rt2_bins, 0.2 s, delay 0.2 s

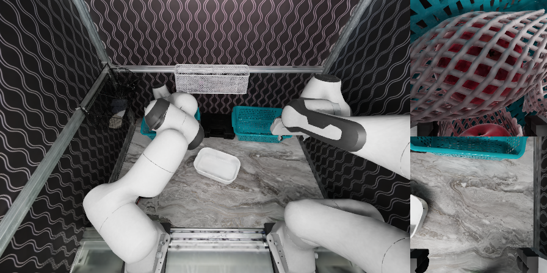R 329 -310 319, -2 -1 -100, -2 -100 1, 78. L 668 283 50, -8 -12 -99, -51 -85 14, 78. Camera -124 61 886, 63 0 -78, 0 -100 0

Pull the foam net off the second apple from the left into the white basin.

0 128 128 128 128 128 128 0 128 128 128 128 128 128 32
